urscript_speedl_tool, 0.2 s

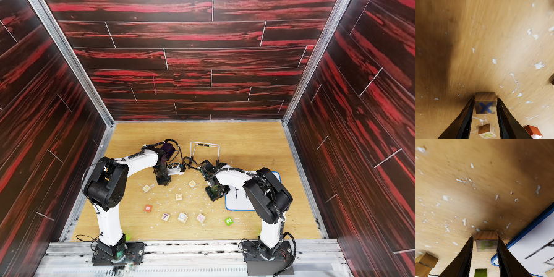R 47 894 337, 1 100 -1, 88 -1 48, 37. L -220 893 417, -2 100 -1, 34 -1 -94, 35. Camera 908, 0 79 61, 100 0 0

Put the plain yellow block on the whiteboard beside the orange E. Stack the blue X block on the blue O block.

speedl(in_tool([0.000, -0.004, 0.002, 0.00, -0.01, 0.03]), a=5) # right
rq_move(218) # right
speedl(in_tool([-0.002, -0.001, 0.004, 0.02, -0.01, 0.01]), a=5) # left
rq_move(216) # left
